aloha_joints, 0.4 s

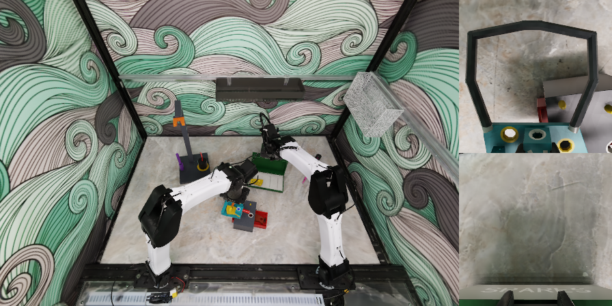R joints 23 125 107 -43 18 30, 515 -148 118, 55 -11 -82, -21 -98 0, 34. L joints -47 107 86 -59 -6 -28, 276 31 103, 20 -5 -98, -33 -94 -1, 18. Camera -123 49 879, 64 1 -77, 0 -100 0
[-0.815, 1.867, 1.497, -1.032, -0.107, -0.483, 0.19, 0.395, 2.183, 1.868, -0.755, 0.315, 0.517, 0.37]

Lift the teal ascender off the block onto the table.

[-0.624, 1.659, 1.297, -0.931, 0.032, 0.063, 0.06, 0.395, 2.183, 1.868, -0.756, 0.315, 0.518, 0.34]
